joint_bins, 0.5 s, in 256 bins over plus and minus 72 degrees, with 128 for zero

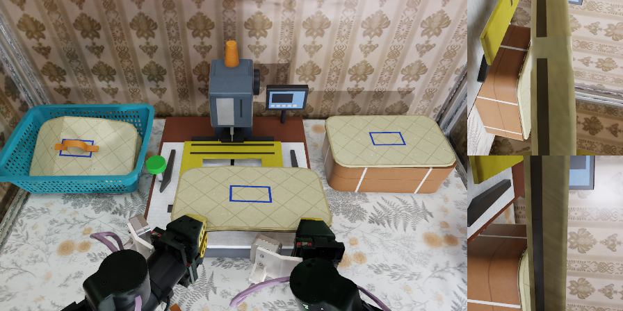R joints 53 73 32 19 52 -71, 298 -111 194, 97 1 -23, 23 -3 97, 8. L joints -49 70 25 35 -17 -100, 295 67 198, 86 -48 -17, 21 4 98, 8. Camera 8 -4 704, 66 3 -75, 2 -100 -2

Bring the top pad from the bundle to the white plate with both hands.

137 150 128 141 135 138 0 138 135 109 154 138 130 0
